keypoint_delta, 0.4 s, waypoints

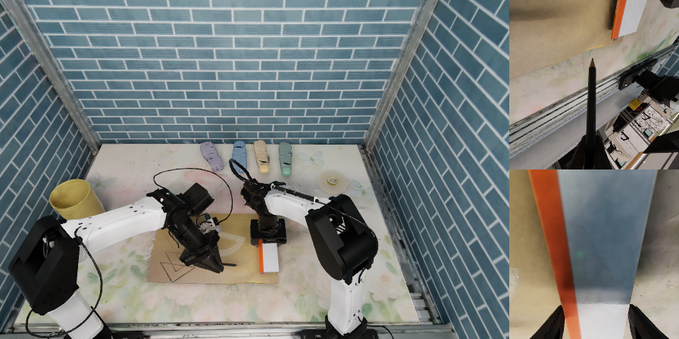R 50 826 415, 2 100 -3, 100 -2 3, 58. L -87 734 299, 58 71 -40, 79 -60 9, 6. Camera 862, 1 75 66, 100 -1 0

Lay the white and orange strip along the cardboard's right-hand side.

R501507501505501504496500501 L500500500495504499505496500
